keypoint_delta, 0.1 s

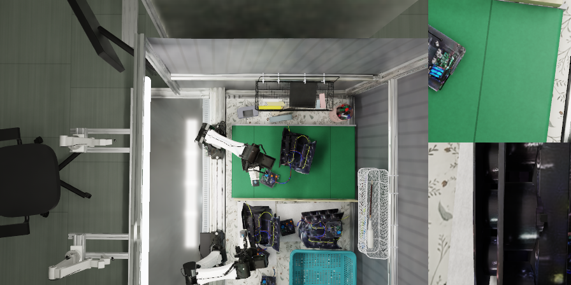R 137 1812 -463, 11 91 39, 98 -17 12, 3. L 155 1724 -87, 4 91 -42, -99 -1 -11, 24. Camera 1993, -2 100 3, 100 2 0

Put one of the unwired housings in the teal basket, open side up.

R500472500504500500496501499 L500500500
